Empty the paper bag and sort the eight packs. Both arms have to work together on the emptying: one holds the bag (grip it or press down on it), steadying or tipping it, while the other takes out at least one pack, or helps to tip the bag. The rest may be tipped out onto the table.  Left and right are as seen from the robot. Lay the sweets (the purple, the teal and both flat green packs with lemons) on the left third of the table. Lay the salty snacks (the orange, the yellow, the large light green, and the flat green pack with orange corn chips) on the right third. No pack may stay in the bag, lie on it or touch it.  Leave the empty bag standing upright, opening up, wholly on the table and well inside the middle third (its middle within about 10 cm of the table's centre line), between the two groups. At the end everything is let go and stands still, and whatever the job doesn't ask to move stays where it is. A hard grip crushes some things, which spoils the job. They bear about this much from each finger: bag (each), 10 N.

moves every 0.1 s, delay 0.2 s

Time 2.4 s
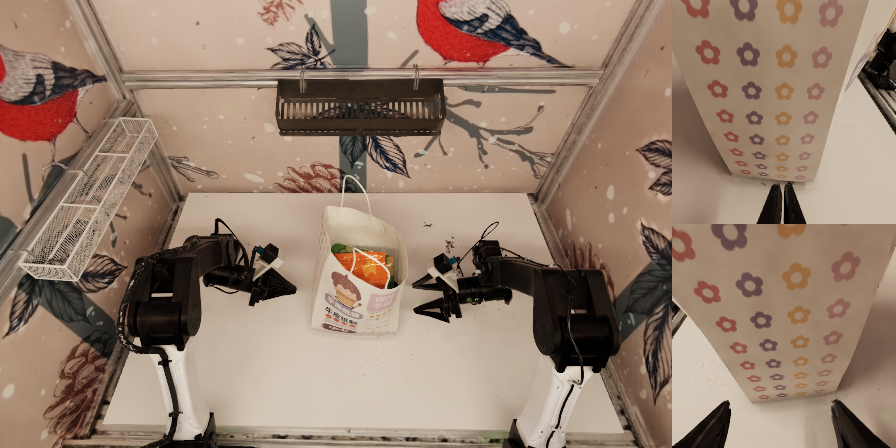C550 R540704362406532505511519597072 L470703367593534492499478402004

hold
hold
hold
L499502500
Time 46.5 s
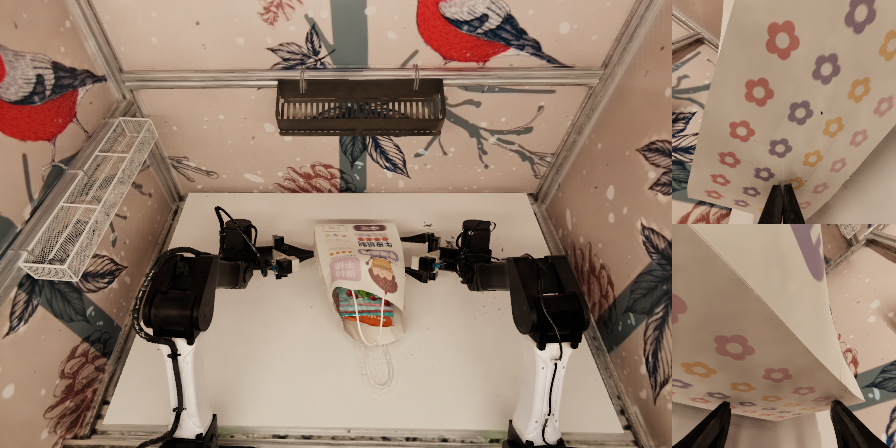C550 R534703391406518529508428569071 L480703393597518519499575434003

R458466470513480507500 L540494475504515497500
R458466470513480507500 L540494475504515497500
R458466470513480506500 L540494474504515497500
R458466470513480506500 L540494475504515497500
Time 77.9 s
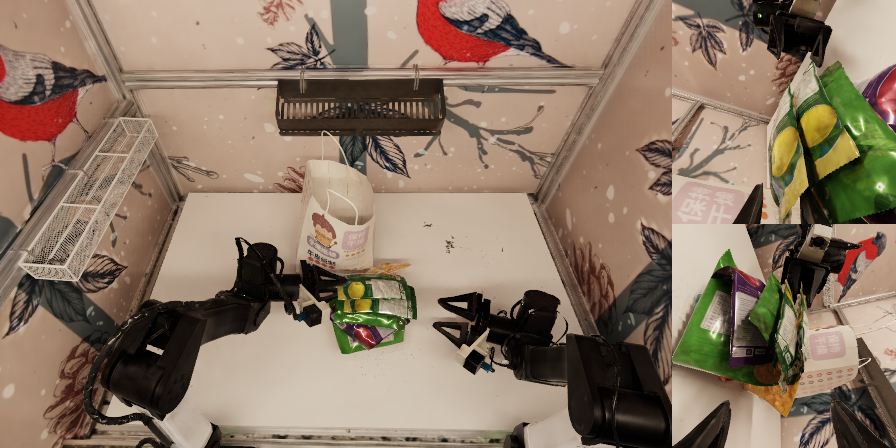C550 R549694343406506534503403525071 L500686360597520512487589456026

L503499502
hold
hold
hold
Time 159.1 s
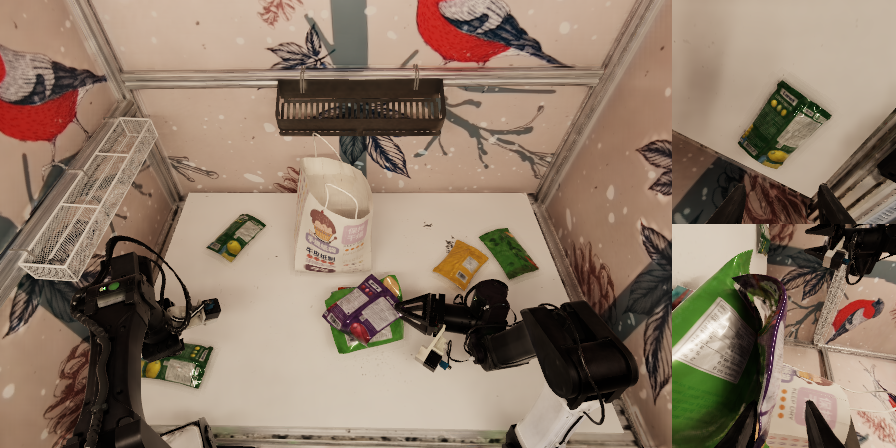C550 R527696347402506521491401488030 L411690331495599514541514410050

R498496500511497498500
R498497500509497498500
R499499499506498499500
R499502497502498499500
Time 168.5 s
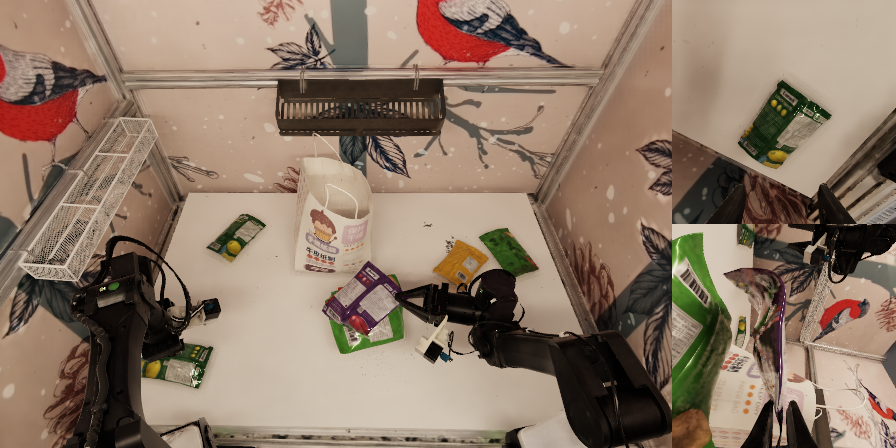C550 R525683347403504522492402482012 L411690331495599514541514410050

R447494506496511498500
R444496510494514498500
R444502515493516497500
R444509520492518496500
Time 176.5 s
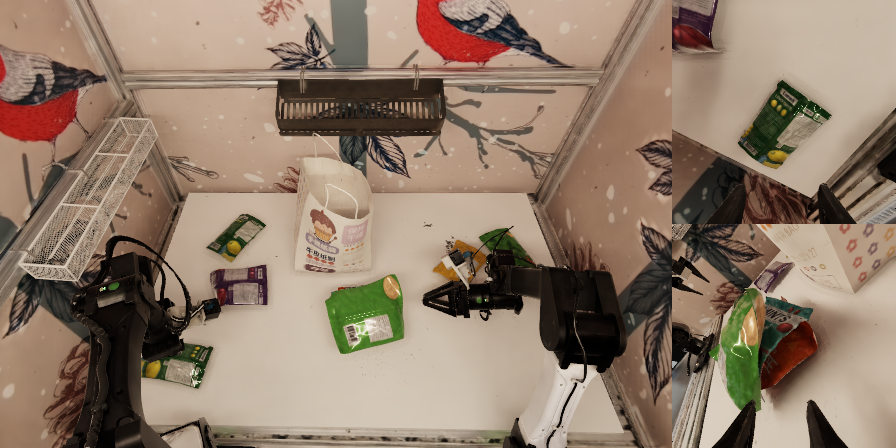C550 R546707363404526511526567570036 L411690331495599514541514410050

R490488496497499510500
R496487496497499509500
R497488494497499508500
R497488493497499508500
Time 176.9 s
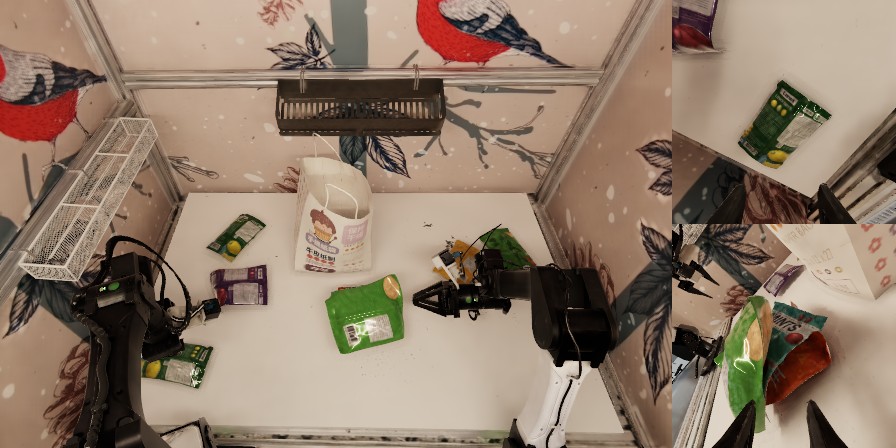C550 R541707364403522509522568570036 L411690331495599514541514410050

R497488493497498508500
R498488494498498507500
R498489496499499505500
R499492498500499503500
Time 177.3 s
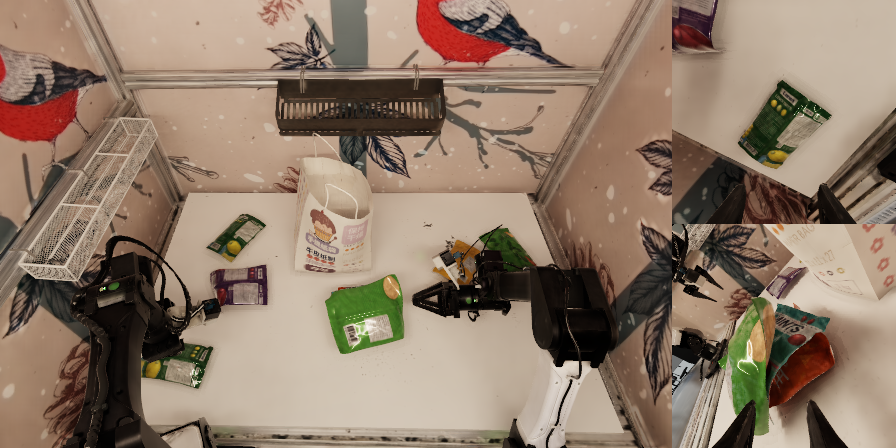C550 R541706363402518509519570569036 L411690331495599514541514410050

R499495499
R500496499
R500497500
R500498501
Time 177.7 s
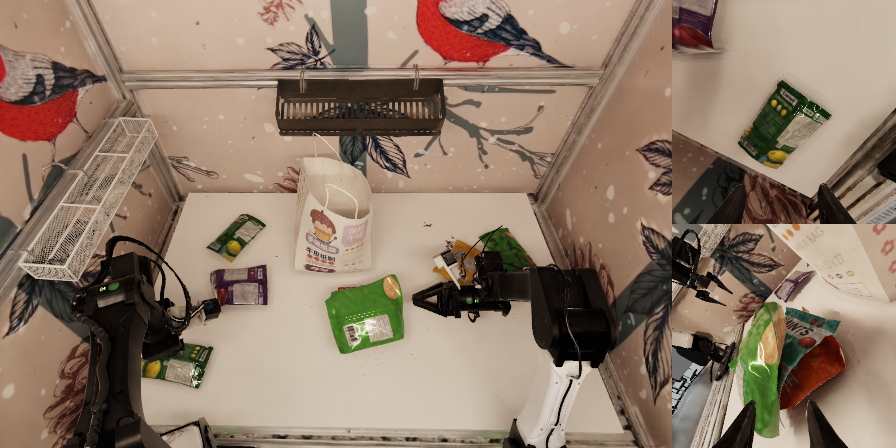C550 R540704362401515508516572567036 L411690331495599514541514410050

R500498502
R500498502
R500498502
R500499502
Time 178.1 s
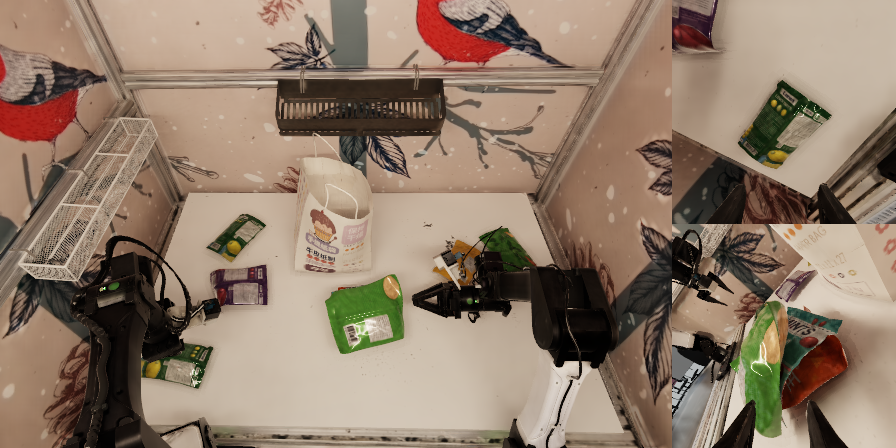C550 R540704362401514507516572567036 L411690331495599514541514410050

hold
hold
hold
hold
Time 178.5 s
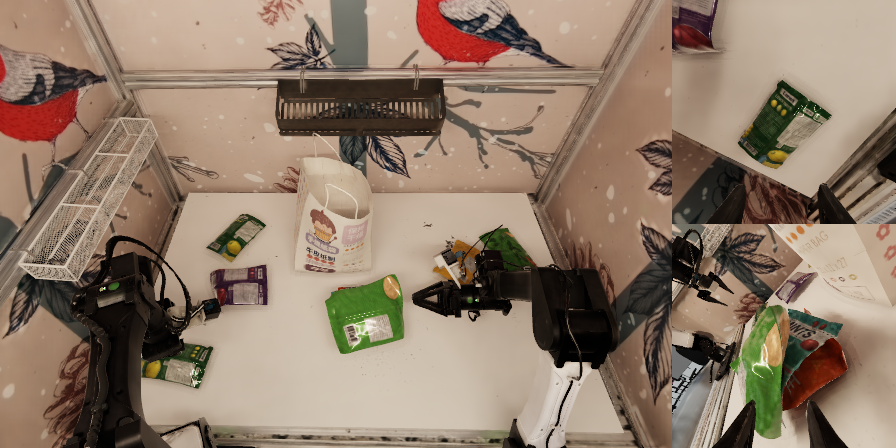C550 R540703362401514507516571569036 L411690331495599514541514410050

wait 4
R497497504497500500500 L515501509507510496484
R493493508493500500500 L529503518515520491484
R490489512491500500500 L544505527524530486491
R489488513490501500500 L554505534530537482500
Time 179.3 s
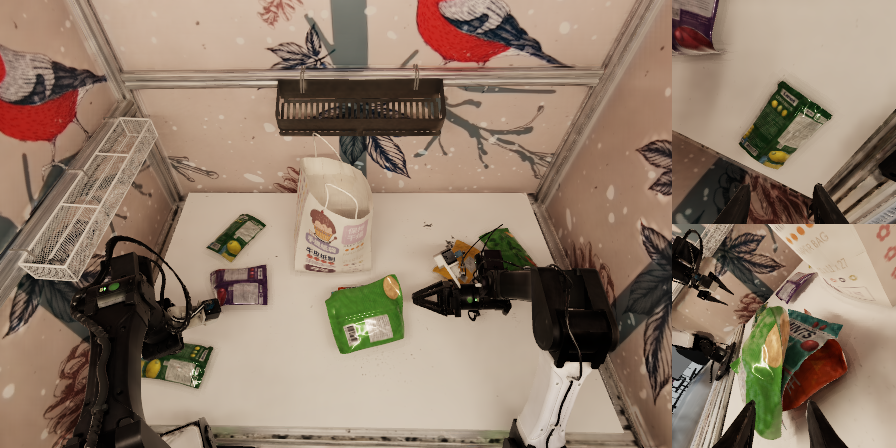C550 R540703363401514507515572568036 L412691331496599516538516409039

R487489513490501500500 L558504539534540481500
R485491512491501500500 L560502543536541480500
R483494510493501500500 L561502544539541481500
R481497509495501500500 L562500545542541481500
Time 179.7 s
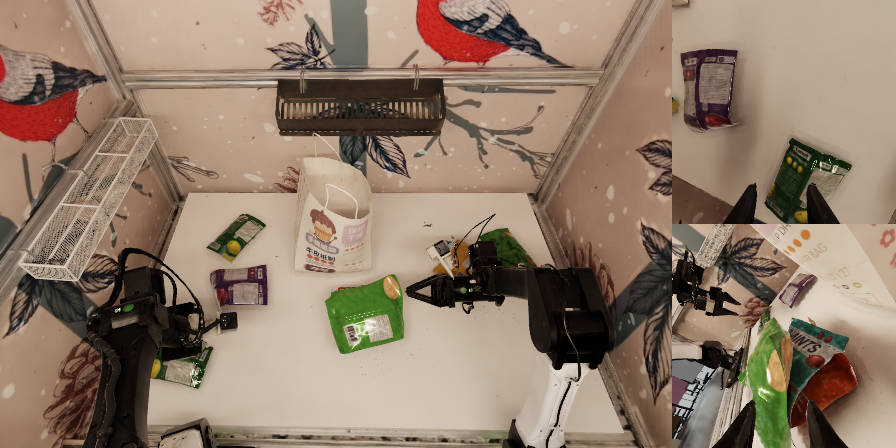C550 R536700366401514505514578561036 L426695337520592534512532406035

R483500507497502500500 L563501544544541481500
R484503505497502500500 L562500543546540481500
R486503505498503500500 L562499543548539481500
R487503506 L562496542551538480500
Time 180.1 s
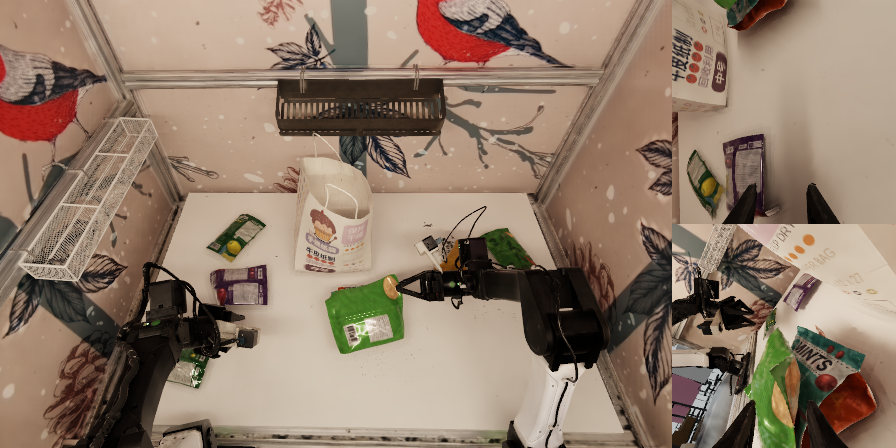C550 R530699368401513502512582557036 L444703346552573545487558420035

R492505506500503499500 L560490540550535480500
R497506506500503499500 L559485538549533480500
R500507505500503499500 L552482530542529482500
R501508504499503499500 L546481522536525484500
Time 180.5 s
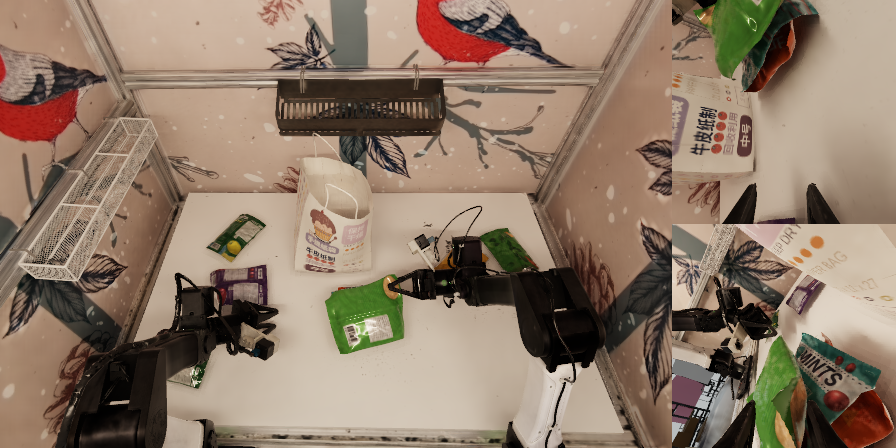C550 R526698368401512502511582556036 L460712355576548543479582446035

R501509503499503498500 L531477514528518488500
R501510502499502498500 L516469511523511491500
R501510501 L507470507516506494500
R501509500 L503480503509505495500
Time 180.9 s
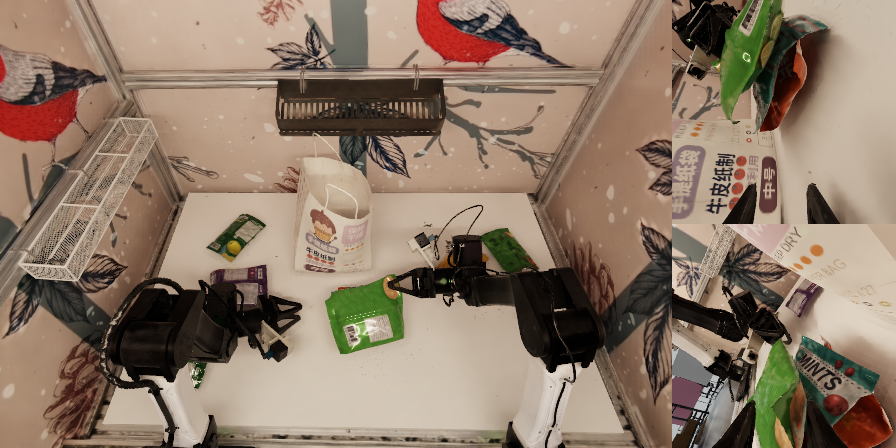C550 R526697369401512503512582556036 L472714360589528535482594471035

R501508500 L503487500505504496500
R501505500 L502490500503503497500
L501494500502502498500
L500497500
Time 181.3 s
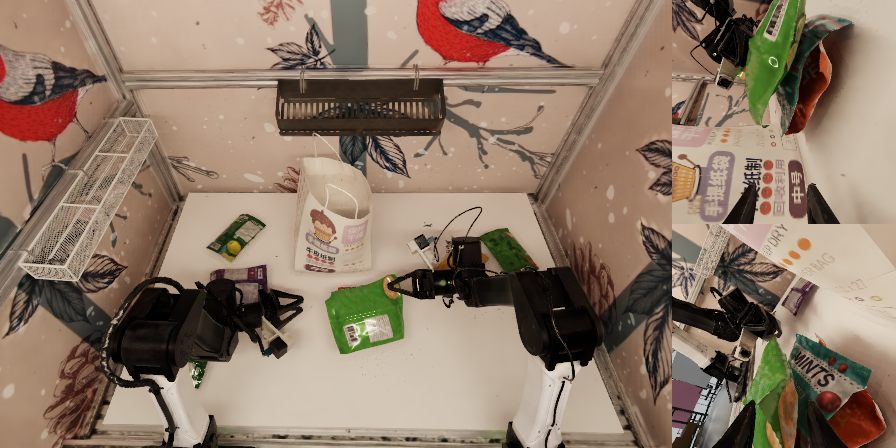C550 R526699369401513504513583555036 L474709362591521535484597481035

hold
hold
L499502501
L499502501
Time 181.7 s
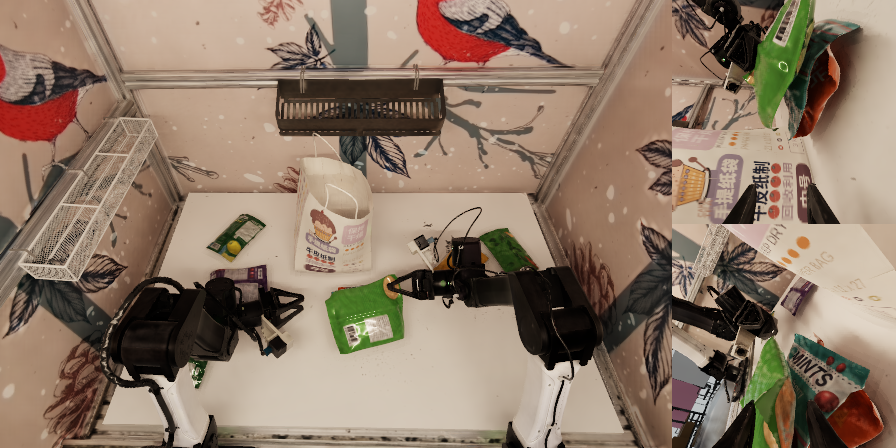C550 R526700369401513504513582556036 L474707361592519533486598483035

L499502501
hold
hold
hold
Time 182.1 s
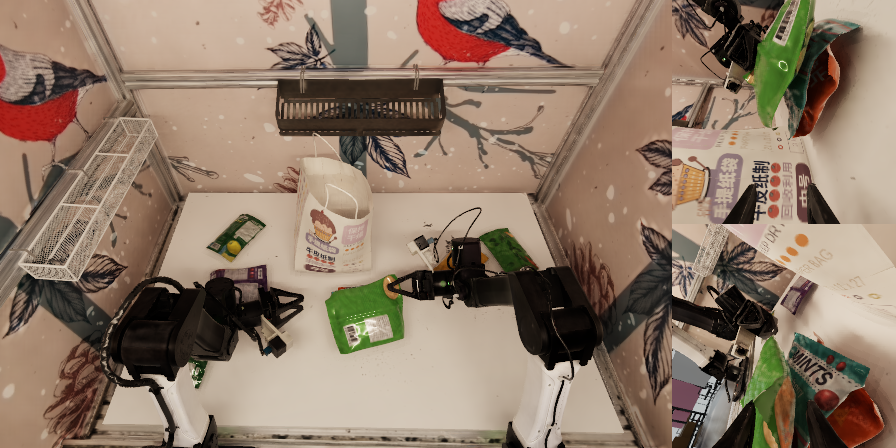C550 R526700369401514504513582555036 L474707362592519533486598483035

hold
R500499500501500501482
R500499500500500501482
R500499500500500501489
hold
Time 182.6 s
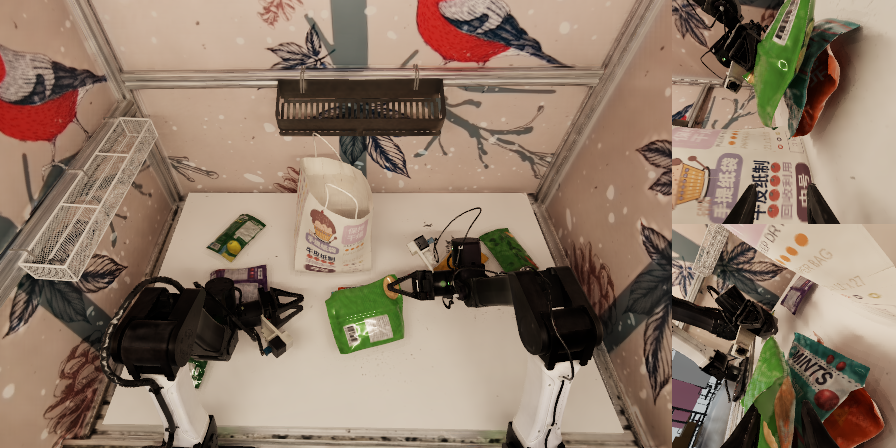C550 R526700369401514504513582555024 L474707362592519533486598483035

hold
hold
R500501498
R500501498
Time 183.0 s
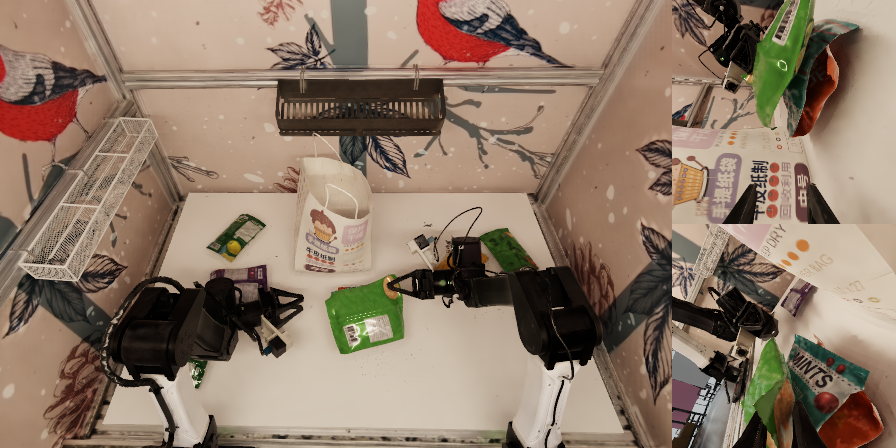C550 R526699370401513504513582555019 L474707361592519533486597482035

hold
hold
hold
hold
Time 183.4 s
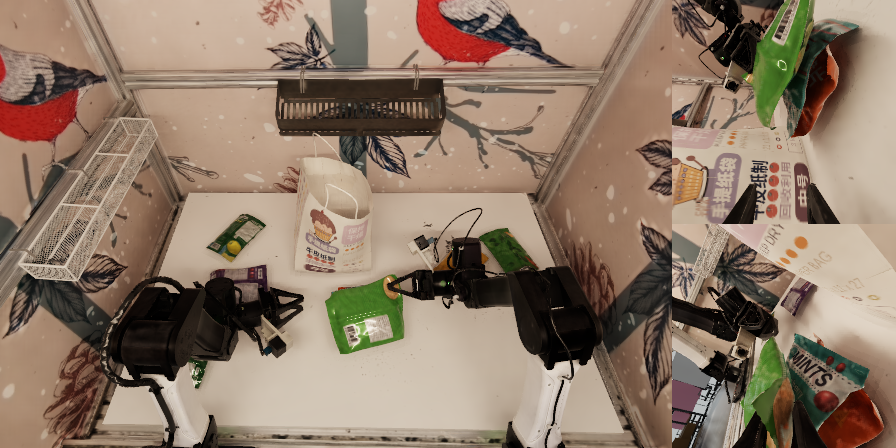C550 R526700369401513504513582555019 L474707362592520533486597482035

R500499499500500500505
R500499499500500500505
hold
hold
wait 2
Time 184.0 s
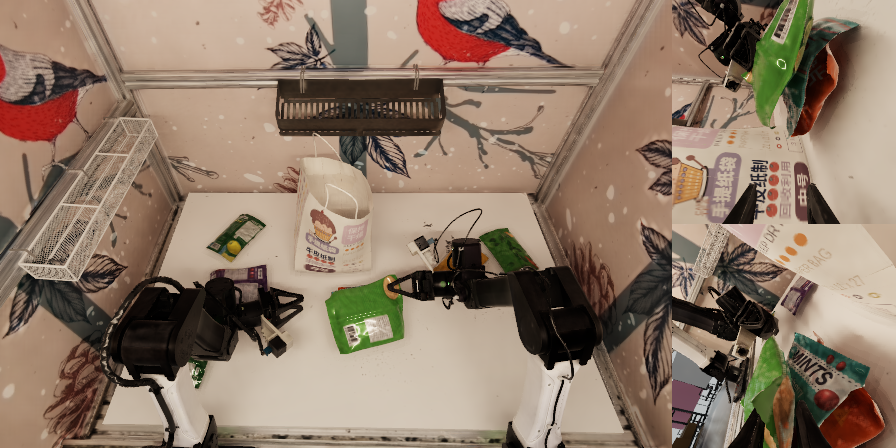C550 R526700369401513504513583555023 L474707362592520533486597482035

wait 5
R500499501501500500492
R500499501501500500492
R500499500501500500495
hold
hold
hold
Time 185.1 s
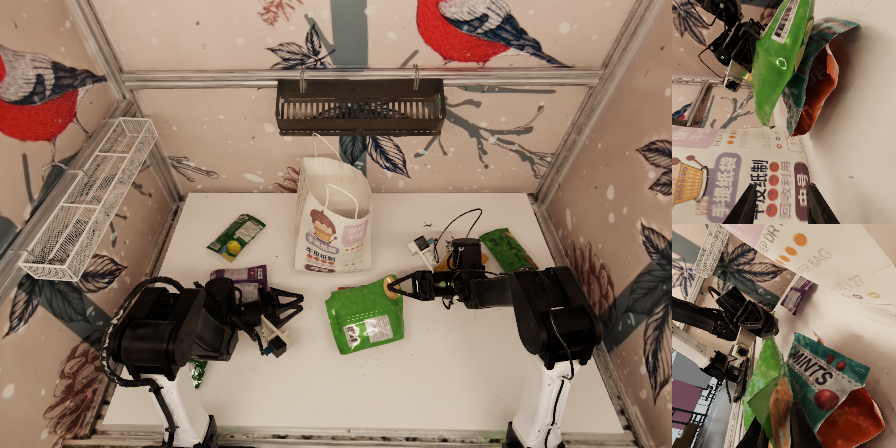C550 R526700369401513504513583555016 L474707362592520533486597482035

hold
hold
hold
hold
R500499500501500500505
R500499501501500500505
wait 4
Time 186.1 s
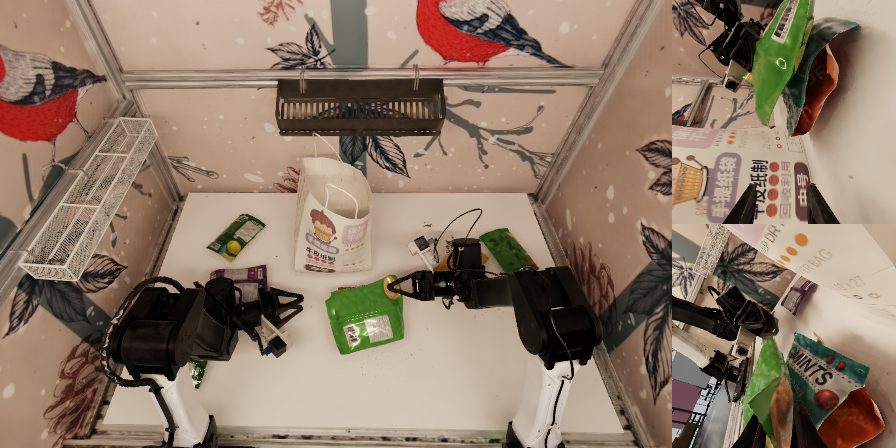C550 R526700369401513504513582555020 L474707362592520533486597482035

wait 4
R500499500500500500493
R500499500500500500493
R500499500500500500495
hold
hold
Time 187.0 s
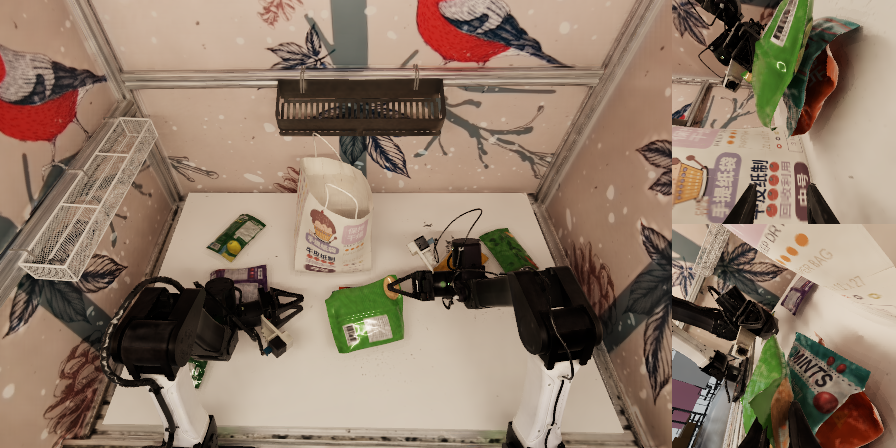C550 R526700369401513504513582555014 L474707362592520533486597482035

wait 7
R500500500500500500504
hold
hold
hold
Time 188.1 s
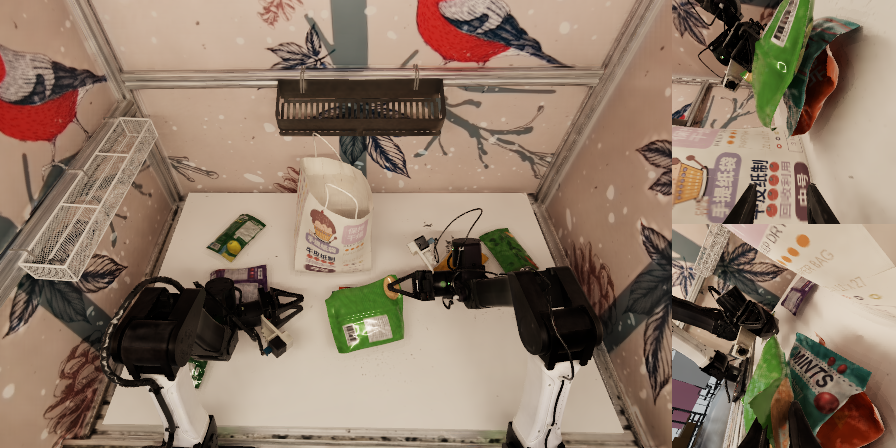C550 R526700369401513504513582555015 L474707362592520533486597482035

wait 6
R500499501500500500494
R500498500500500500494
hold
R500498501
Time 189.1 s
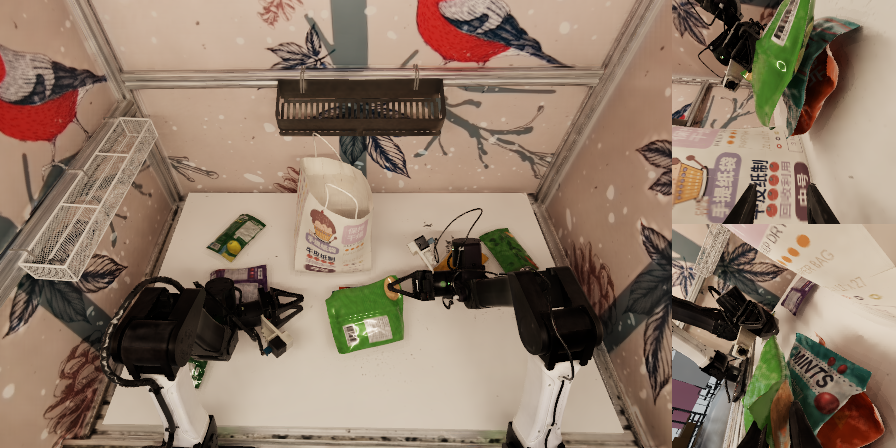C550 R526700369401513504513582555014 L474707362592520533486597482035

hold
hold
hold
hold
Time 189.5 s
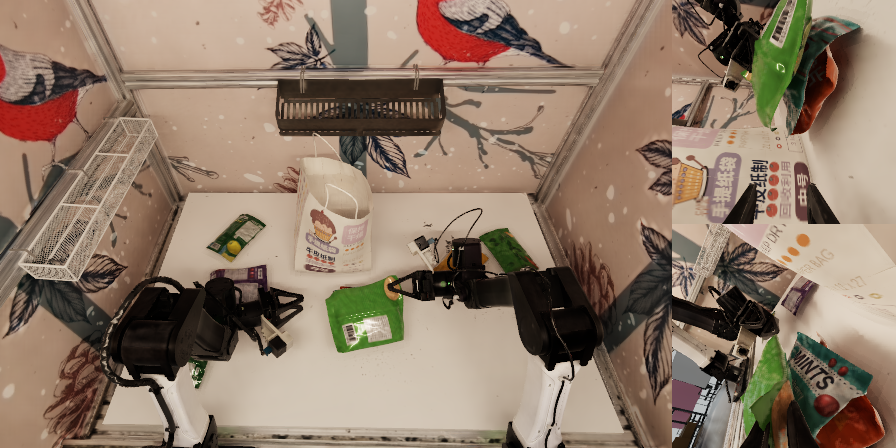C550 R526700369401513504513582555012 L474707362592520533486597482035

hold
R499499500500500500504
hold
hold
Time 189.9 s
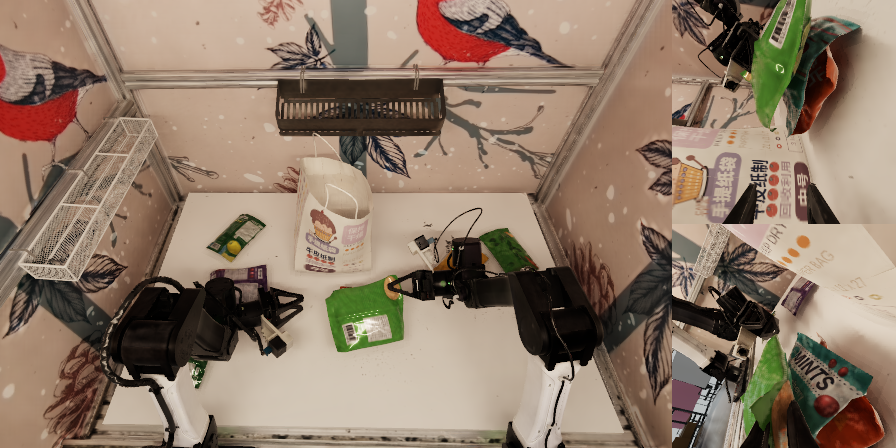C550 R526699369401513504513582555013 L474707362592520533486597482035

hold
hold
hold
hold
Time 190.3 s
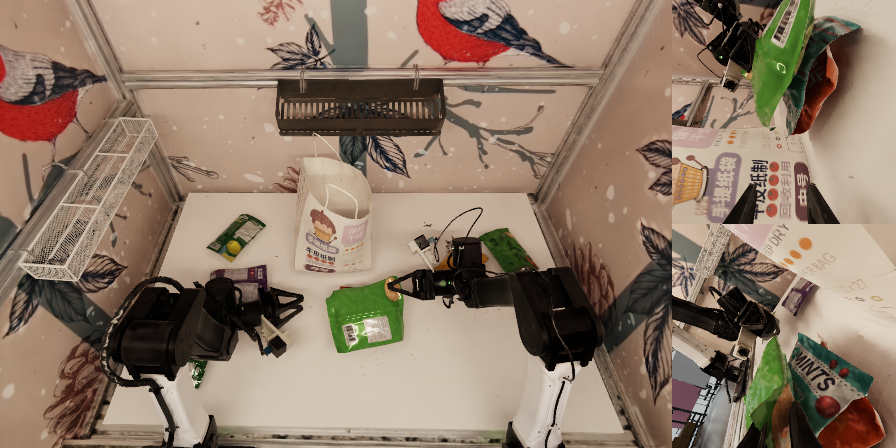C550 R526699369401513504513582555015 L474707362592520533486597482035

hold
hold
hold
R500500501500500500494
R500499501500500500494
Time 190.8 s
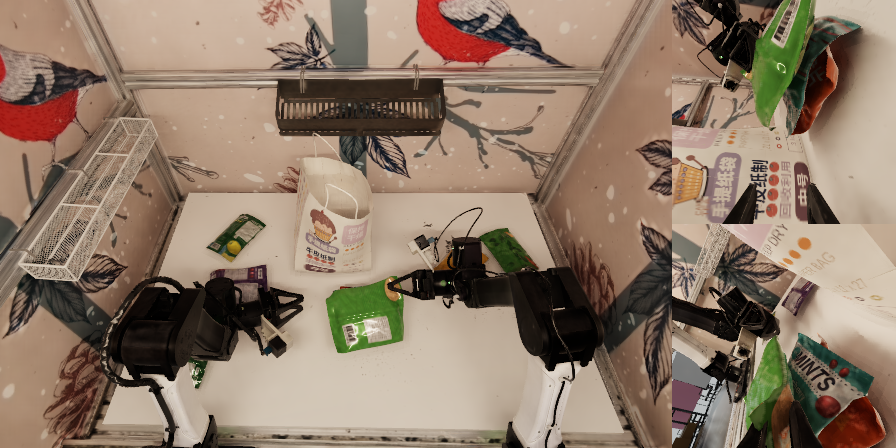C550 R526699369401513504513583555015 L474707362592520533486597482035

hold
hold
hold
hold
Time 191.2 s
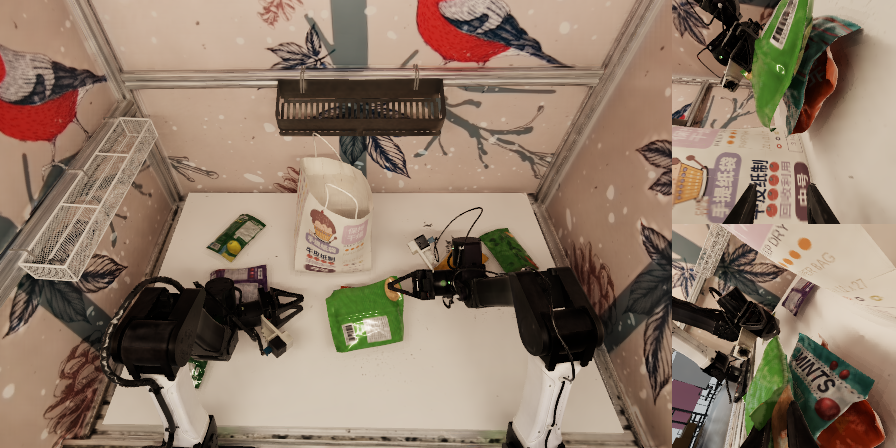C550 R526699369401513504513582555012 L474707362592520533486597482035

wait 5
R501497499
R502494498497500500500
R502489498496500501500
R502486498496500502500
R502483497495500502500
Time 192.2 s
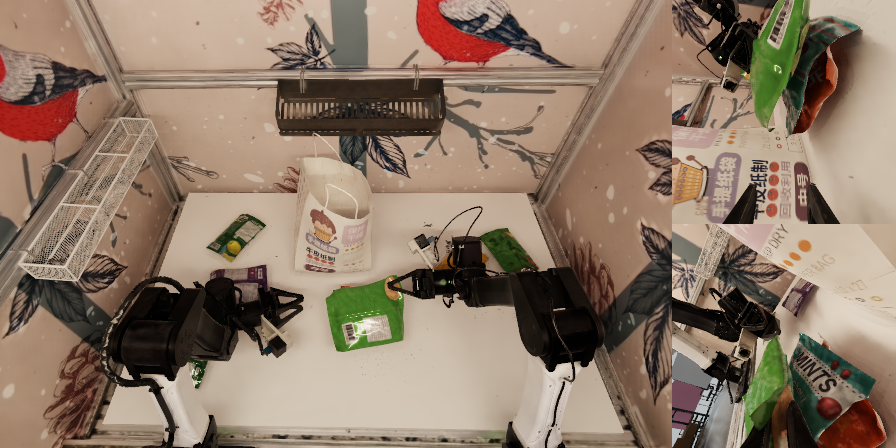C550 R526698369401513504513583554012 L474707362592520533486597482035

R502482496494500503500
R503479496493500503500
R504478495492500504500
R505480494491500504500
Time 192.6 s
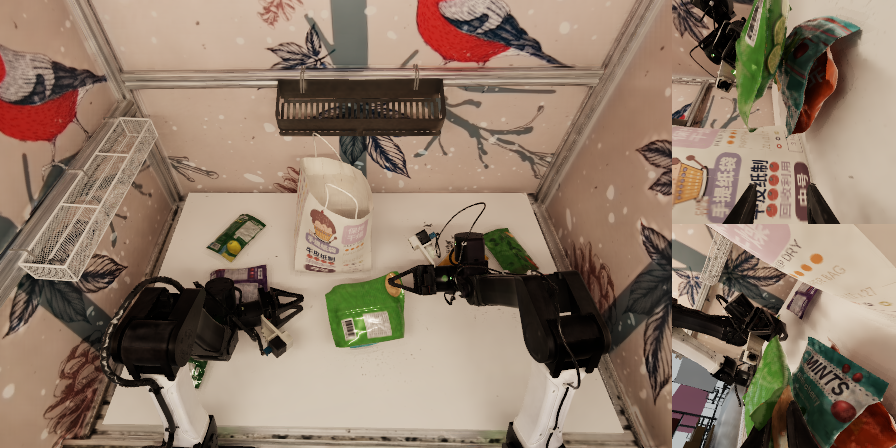C550 R526694369401512504513586550012 L474707362592520533486597482035

R505482494492500504500
R504490493493499503500
R503497494495499502500
R503501495497499501500
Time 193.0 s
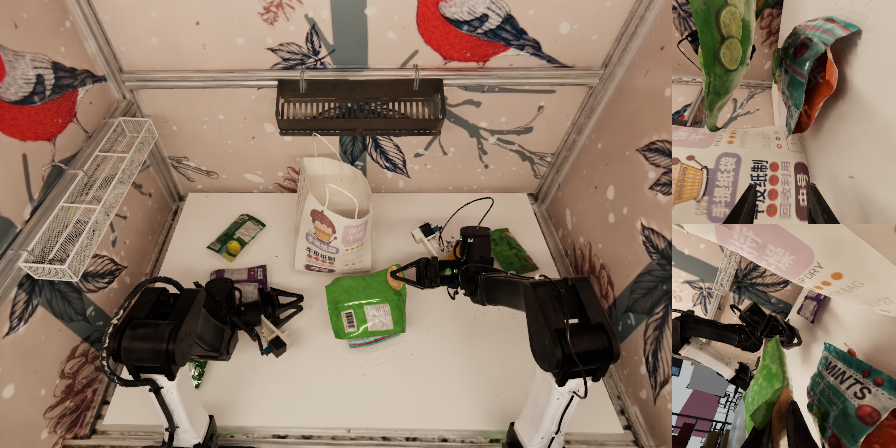C550 R527687369401509505510589545012 L474707362592520533486597482035

R503502495
R503502495
R503503495
R502503496
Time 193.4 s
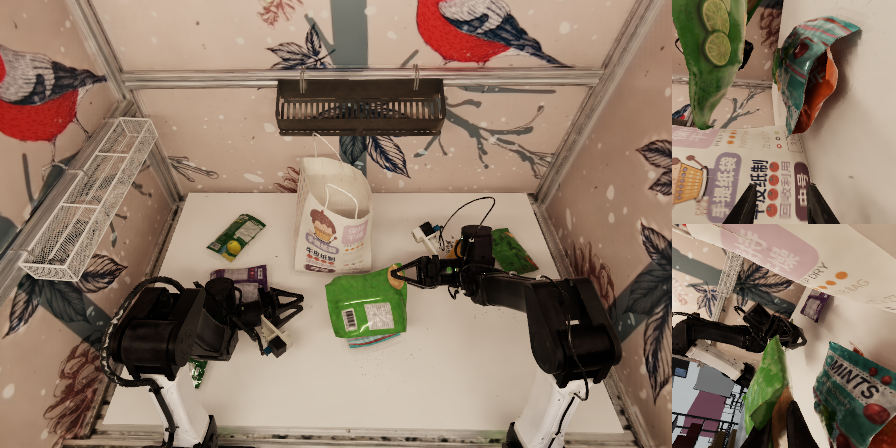C550 R527686369400509504509590542012 L474707362592520533486597482035

R501502497
hold
hold
hold
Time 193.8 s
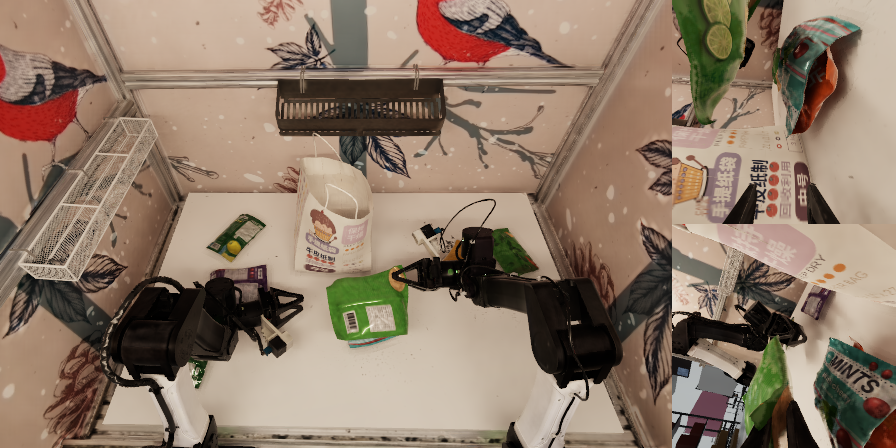C550 R527687368400508504509591541012 L474707362592520533486597482035

hold
hold
hold
hold
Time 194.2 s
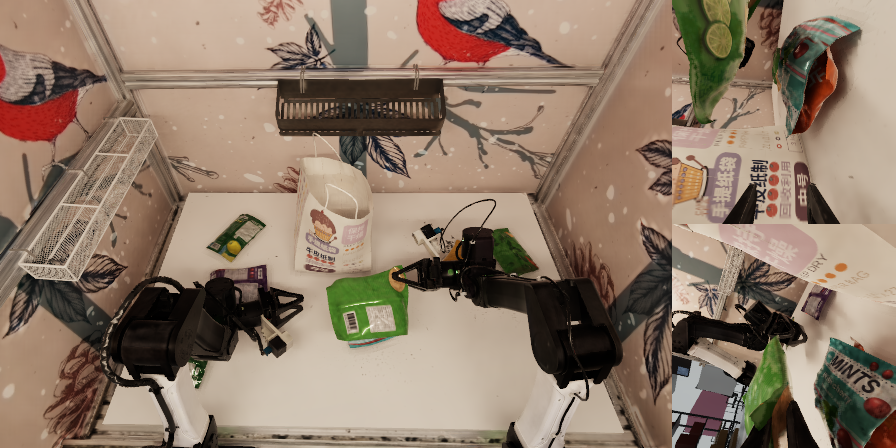C550 R527687368400508503509591541012 L474707362592520533486597482035

R508499499500503499500
R516499498500506499500
R527498496500511498500
R533499496499514497500
R544500496499519496500
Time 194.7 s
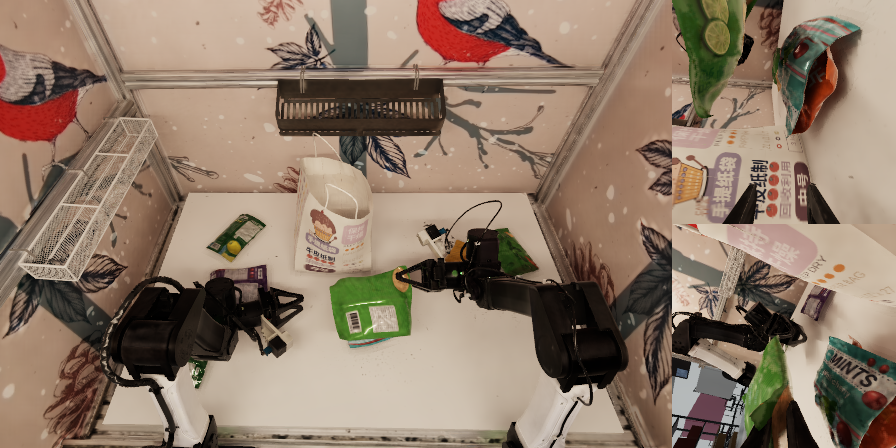C550 R531686367401508507510590541012 L474707362592520533486597482035

R552501497499524495500
R557505496498528494500
R556507495497530493500
R553509496496531493500
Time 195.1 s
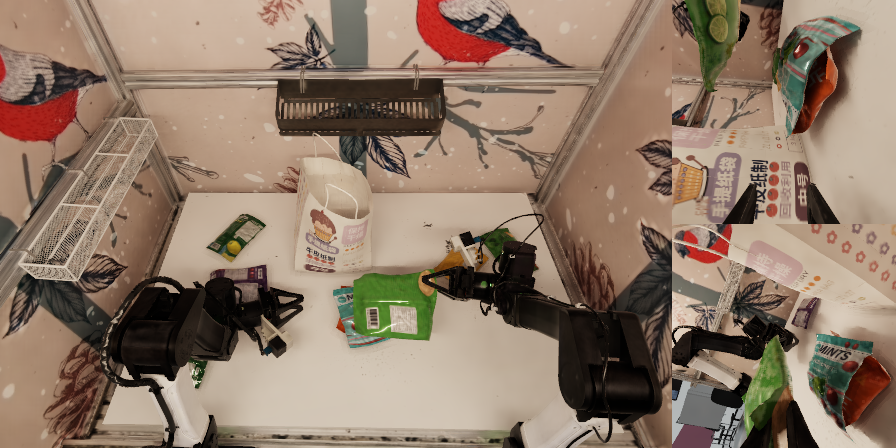C550 R546683363404510526520590539012 L474707362592520533486597482035

R552511496495532493500
R551513497494532494500
R551514497493533495500
R552514497492533496500
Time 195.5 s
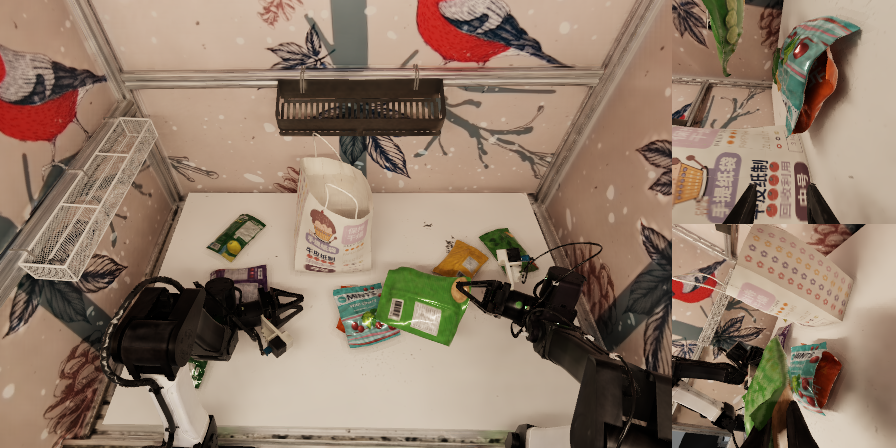C550 R564682358418514555536588531012 L474707362592520533486597482035

R554515495492534496500
R556517494491534496500
R556519493490534497500
R557522491488533498500
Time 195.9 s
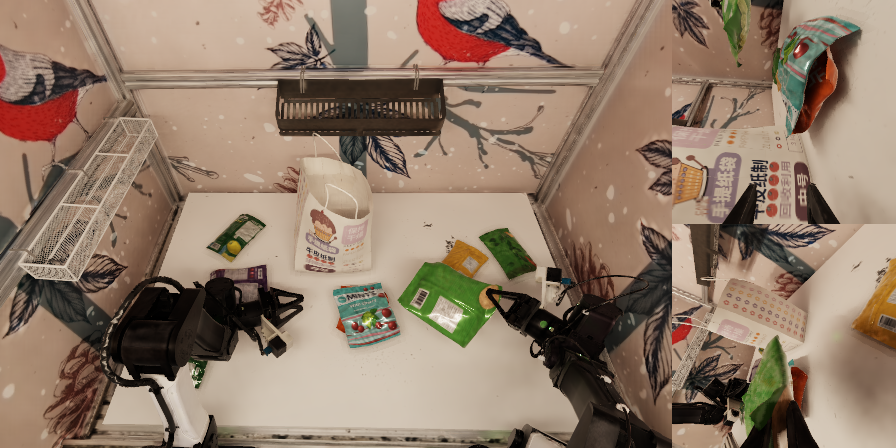C550 R580683354441519578548586516012 L474707362592520533486597482035

R558523489488533499500
R559526487487533499500
R559529485487533499500
R557537483487532500500
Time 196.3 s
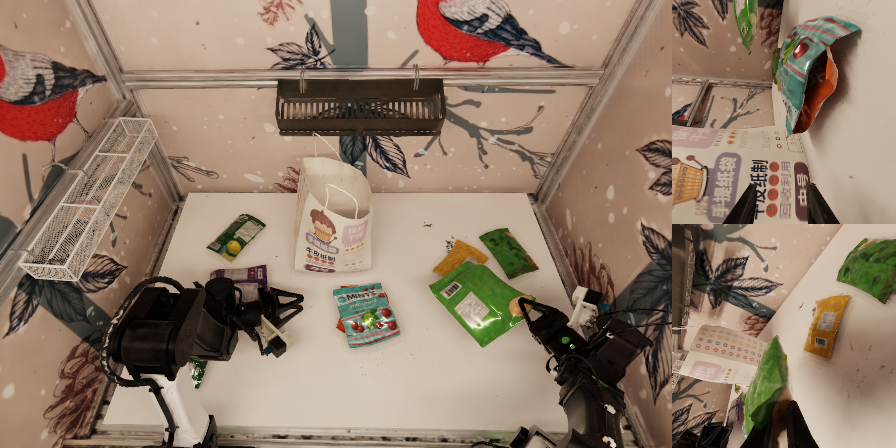C550 R597686349470525592553585494012 L474707362592520533486597482035

R556543481488531499500
R543543484490524499500
R533537490493518498500
R524525495496512496500
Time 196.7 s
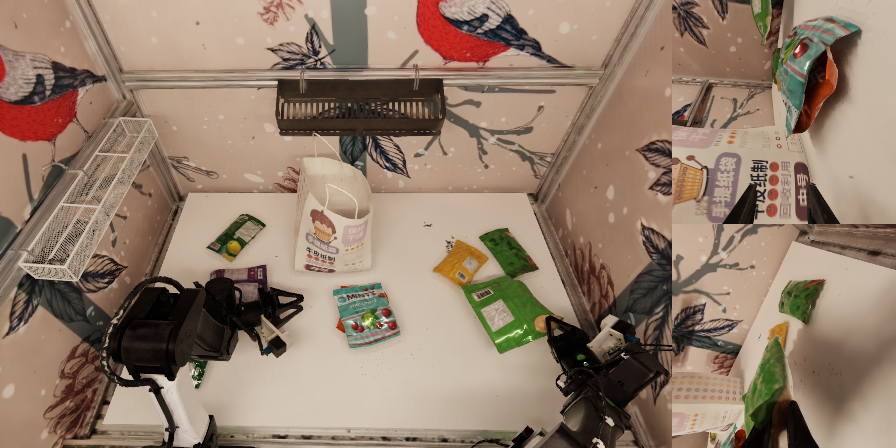C550 R612696342499535594546583469012 L474707362592520533486597482035

R521517497498509495500
R518507500500507494500
R514503501500505495500
R511500502500504496500
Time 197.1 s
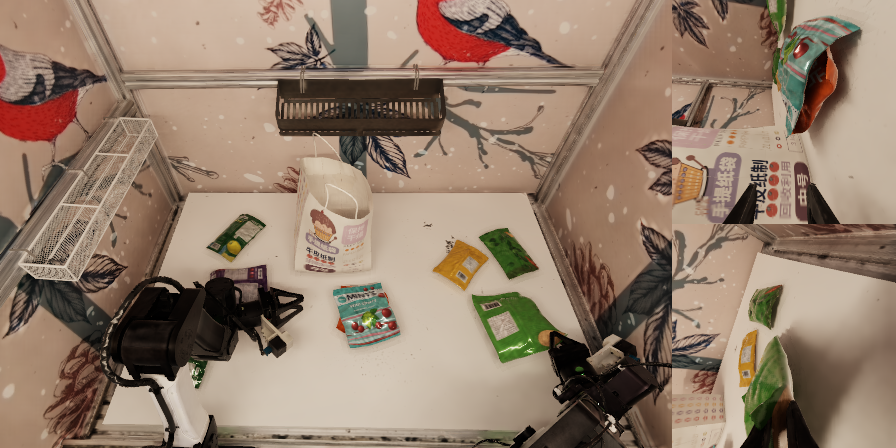C550 R617706339507541591540582460012 L474707362592520533486597482035

R510500502500503497500
R509501501499503498500
R508502501499503498500
R507501501499503498500
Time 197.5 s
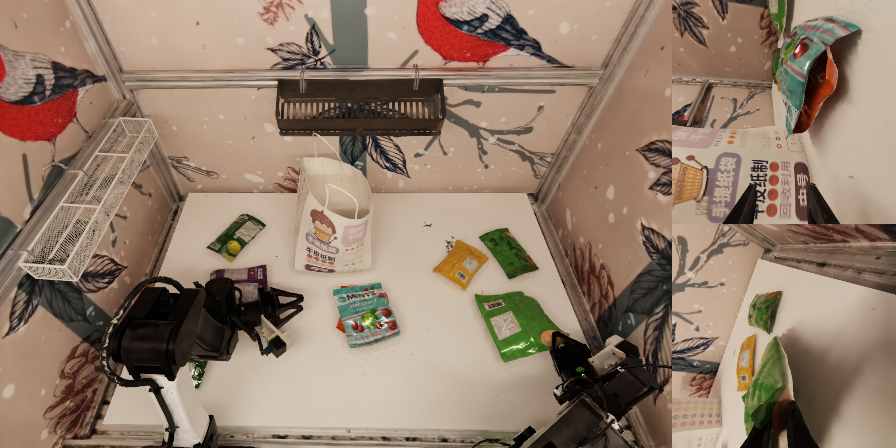C550 R618706339509540591542582460012 L474707362592520533486597482035

R506500501
R503500501
hold
hold
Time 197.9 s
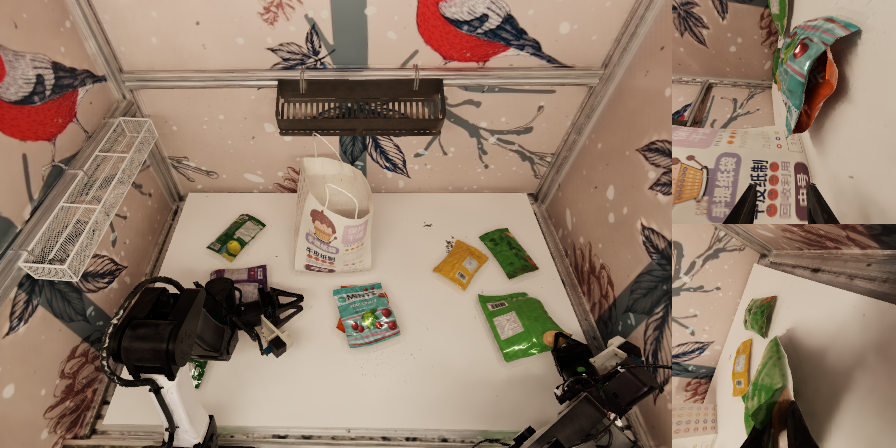C550 R620707339512540591542581458012 L474707362592520533486597482035

hold
hold
hold
R500504499499500500528 L505501499500501500500
R500508499498500501528 L510503499501502500500
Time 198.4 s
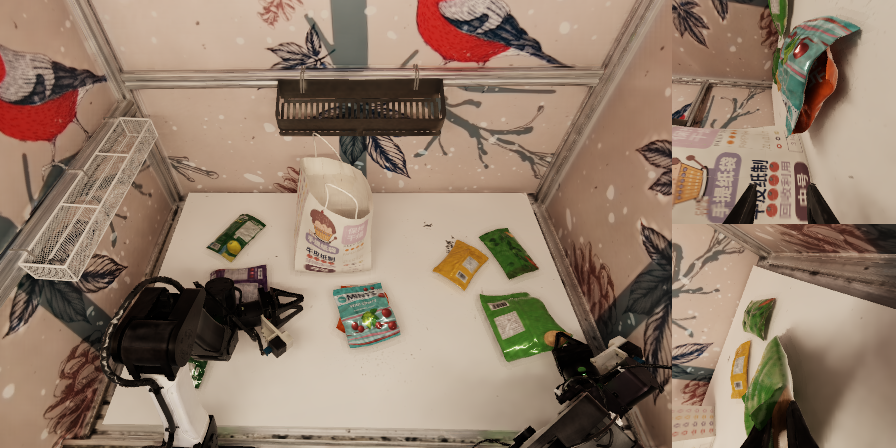C550 R620707339513540590542580458012 L474707362592520533486597482035

R499512497496500501516 L517505499
R499514496495499500500 L522506500501503501500
R499512492494499499500 L524506501502502501500
R497512489492499500500 L525505503503502501500
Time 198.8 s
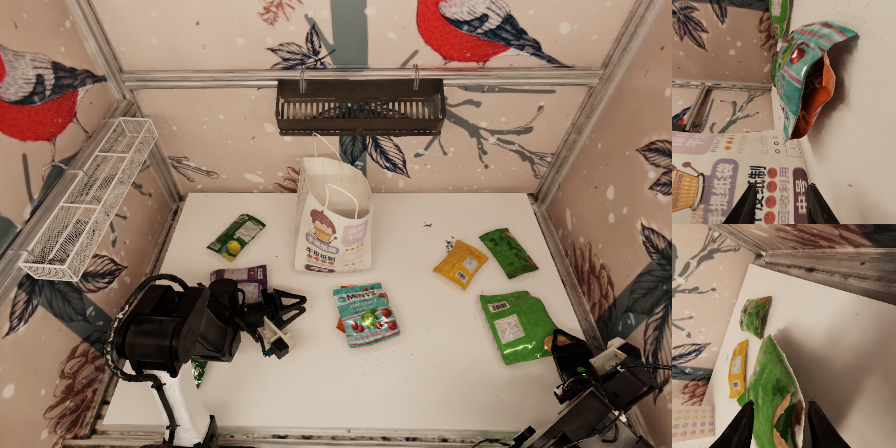C550 R620708338513542590541580457039 L477709361593520531485597483035

R497507480490501501500 L524506504503501501500
R496502473489502501500 L524505504503501501500
R496495466488502501500 L520502505503500500500
R491494462487501504500 L516502505503500500500
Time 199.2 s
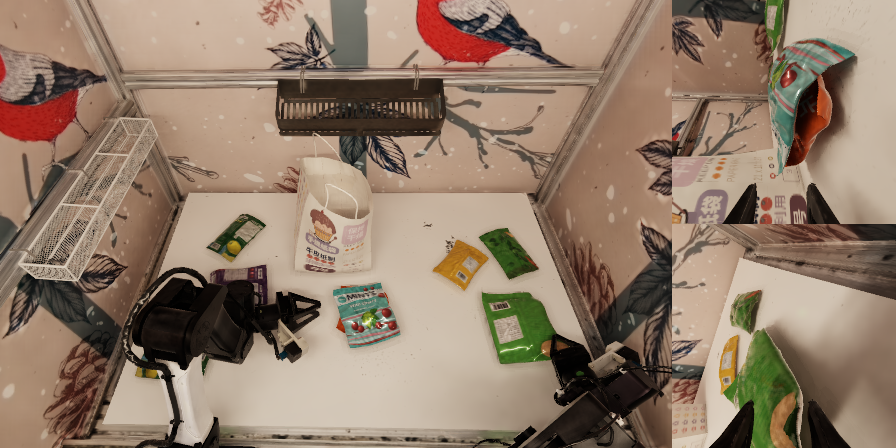C550 R620710335514547587541578452039 L485712359594520527483597485035

R487501471489499506500 L509500505
R481507483492496508500 L505499504
R479511493495494509500 L502498504
R483507497497495507500 L502498503
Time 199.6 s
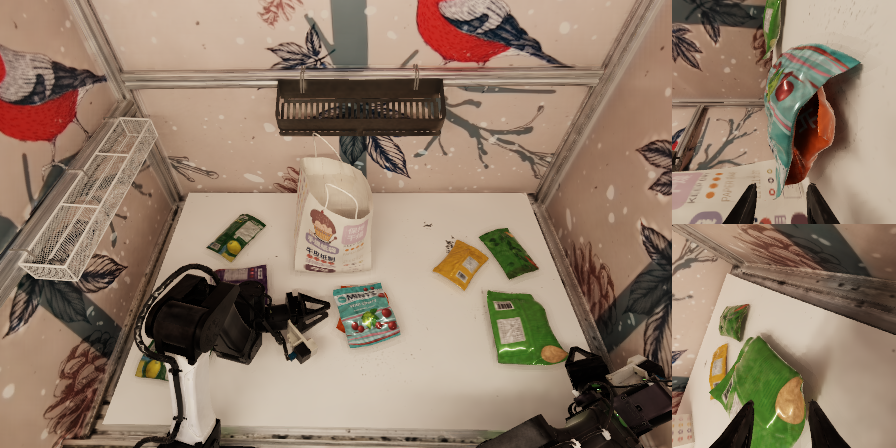C550 R623705326523553582541571443039 L489713360595520526483598488035

R488502500499495505500 L502499502
R490500500500496504500 L502499502
R493499501500497503500 L502499502
R495499501 L501500502
